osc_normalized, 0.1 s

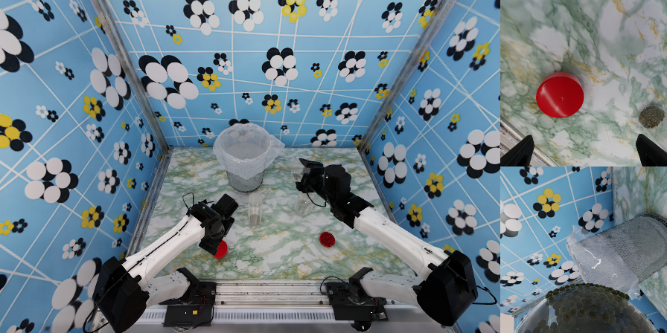R 370 -107 277, 86 43 -27, -40 24 -88, 64. L 174 195 110, 17 -1 -98, 88 -46 16, 92. Camera -118 77 881, 64 0 -77, 0 -100 0

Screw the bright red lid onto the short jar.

[-0.013, 0.044, 0.011, 0.004, -0.012, 0.013, 0.51, -0.007, 0.009, -0.024, 0.002, 0.022, 0.024, -1.00]
